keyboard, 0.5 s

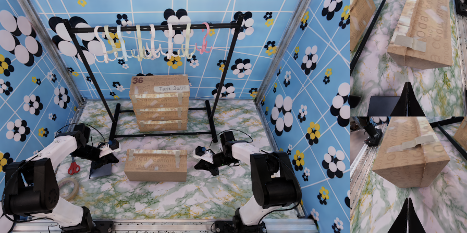R 97 803 361, -80 60 -3, 7 13 99, 0. L -277 775 381, 66 75 7, 19 -7 -98, 0. Camera 879, -1 77 64, 100 1 0

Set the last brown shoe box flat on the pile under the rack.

R> a2 f10 s4 i1 q1 l1 L> d4 f22 s5 i2 e5 l1
